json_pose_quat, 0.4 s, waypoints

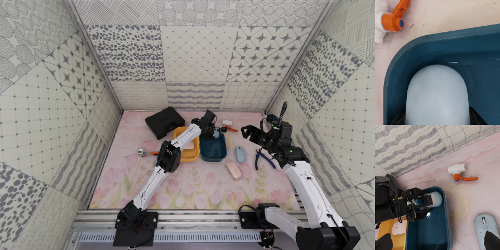R 340 -257 273, 81 22 -55, -8 -88 -47, 93. L 492 -111 54, 35 -45 -82, -92 3 -40, 59. Camera -109 63 883, 63 -1 -78, 0 -100 1
{"right": {"position": [0.340, -0.257, 0.273], "rotation": [0.200, -0.868, 0.146, -0.430], "gripper": 0.093}, "left": {"position": [0.492, -0.111, 0.054], "rotation": [0.021, 0.630, -0.717, 0.299], "gripper": 0.059}}

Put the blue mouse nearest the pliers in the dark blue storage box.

{"left": {"position": [0.496, -0.109, 0.034], "rotation": [0.020, 0.636, -0.714, 0.293], "gripper": 0.054}}
